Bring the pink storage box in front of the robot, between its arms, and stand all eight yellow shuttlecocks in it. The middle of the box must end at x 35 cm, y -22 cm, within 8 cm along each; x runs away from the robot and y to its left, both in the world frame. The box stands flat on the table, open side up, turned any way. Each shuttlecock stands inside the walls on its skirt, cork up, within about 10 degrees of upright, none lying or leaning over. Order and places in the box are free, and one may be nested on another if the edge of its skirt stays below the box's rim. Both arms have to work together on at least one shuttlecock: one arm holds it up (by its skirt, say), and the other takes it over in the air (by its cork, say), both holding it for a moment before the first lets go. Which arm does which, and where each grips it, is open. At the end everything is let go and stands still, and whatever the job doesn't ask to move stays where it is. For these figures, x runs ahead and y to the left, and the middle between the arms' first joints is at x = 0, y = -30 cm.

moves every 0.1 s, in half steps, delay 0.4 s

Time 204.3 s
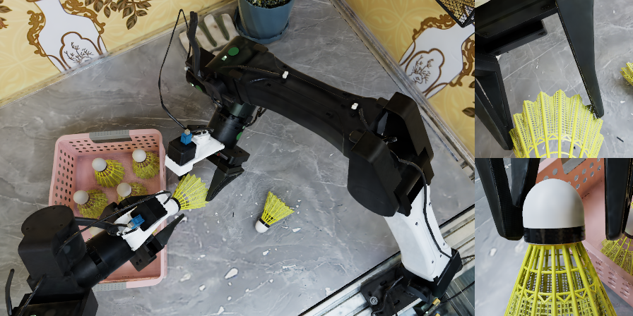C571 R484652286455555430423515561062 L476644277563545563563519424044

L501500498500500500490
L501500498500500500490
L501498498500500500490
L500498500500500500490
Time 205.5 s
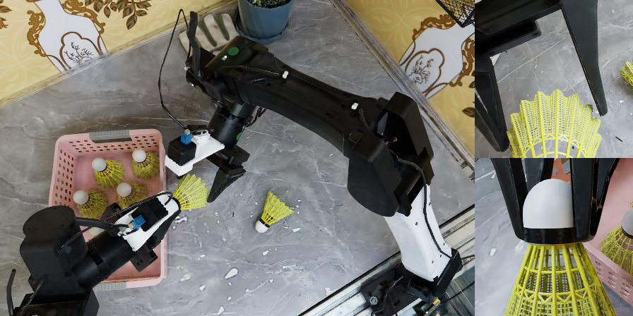C571 R484652286455555430423515562082 L476645276563545563563519424025

R517492516502500501500 L486482483496500503500
R534490534504500500500 L471466469492498507500
R556492535517500493500 L460450460482498517500
R571498529529498484500 L450438462474498527500
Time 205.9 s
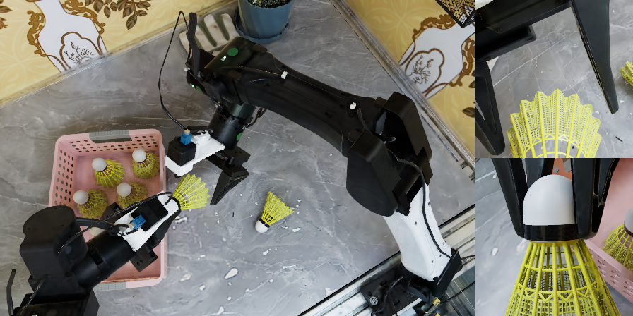C571 R484652286456555429423516561082 L476645276563545563563519424025

R580500507538496480500 L447448460462498532500
R583488493547494480500 L445472450452498534500
R580482491551494482500 L439498440443498535500
R574488497555496482500 L437518436438498535500
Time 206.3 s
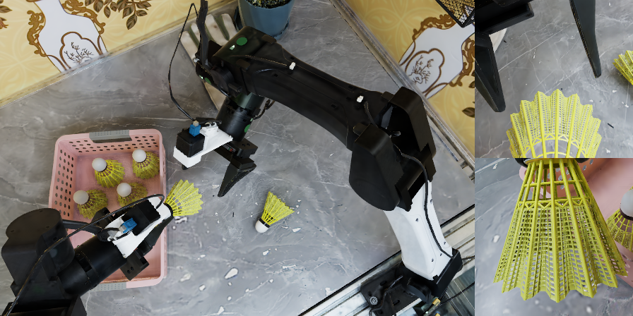C571 R489652290456558431424517563082 L473639273560551562563518424025

R572498500553498481500 L434544433435498536500
R572504500553498478500 L436558429438498535500
R546500507540498485500 L454554441453500525500
R541498508538500489500 L458552450458500523500
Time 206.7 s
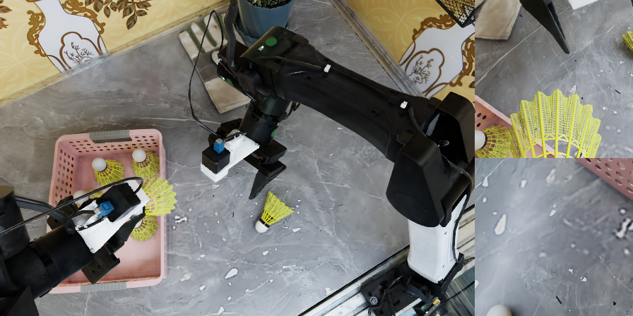C571 R504652288467576444424514563082 L464626271547570553562517423025

R539500507535500489500 L463544460464500521500
R545500501535500489500 L460540469467500523500
R528492506530500495500 L470530475475500516500
R523492508527500496500 L474528477476500515500
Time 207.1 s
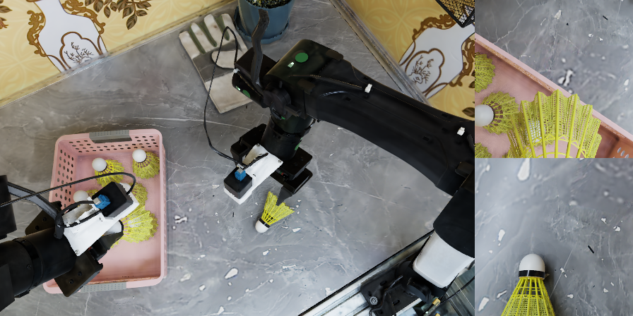C571 R513652287477588458424510564082 L457633263536587535562507421025

R520496509524500497500 L476522481480500512500
R520496504522500496500 L477522483480502512500
R519492503522500498500 L479522484481502510500
R516490504521502500500 L482520483484502509500
